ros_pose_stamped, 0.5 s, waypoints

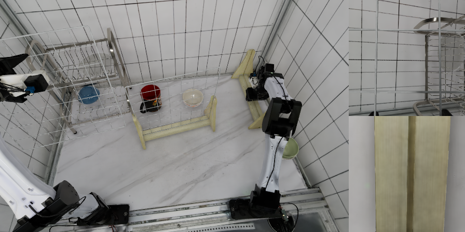R 550 -429 20, 32 1 -95, 5 -100 0, 47. L 295 374 529, 93 -28 -24, -27 -6 -96, 52. Camera -100 0 864, 55 0 -83, -4 -100 -3
right_pose: {position: {x: 0.5497, y: -0.4285, z: 0.0201}, orientation: {x: -0.987, y: -0.023, z: -0.162, w: 0.002}}
right_gripper: {position: 0.0468}
left_pose: {position: {x: 0.2953, y: 0.3744, z: 0.5286}, orientation: {x: -0.513, y: 0.597, z: -0.519, w: 0.333}}
left_gripper: {position: 0.0524}

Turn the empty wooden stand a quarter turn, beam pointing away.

right_pose: {position: {x: 0.5517, y: -0.4276, z: 0.0217}, orientation: {x: -0.985, y: -0.032, z: -0.169, w: 0.004}}
right_gripper: {position: 0.0705}
left_pose: {position: {x: 0.2961, y: 0.3741, z: 0.5284}, orientation: {x: -0.512, y: 0.597, z: -0.519, w: 0.335}}
left_gripper: {position: 0.0123}
